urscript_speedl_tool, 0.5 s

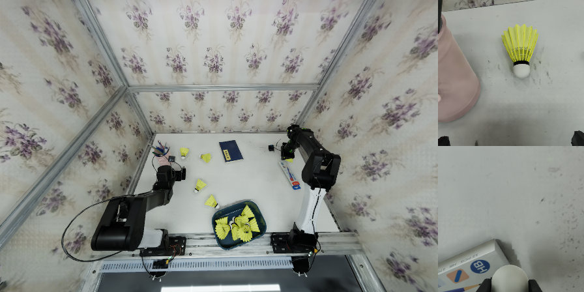R 423 729 527, 0 99 12, 21 -11 97, 24. L -255 713 433, -4 47 88, 100 9 -1, 89. Camera 791, 1 76 65, 100 -1 0

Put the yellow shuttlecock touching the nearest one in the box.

speedl(in_tool([0.057, -0.128, -0.027, 0.15, -0.04, 0.36]), a=5) # right
rq_move(214) # right
speedl(in_tool([0.000, 0.000, 0.000, 0.00, 0.00, 0.00]), a=5) # left
rq_move(0) # left
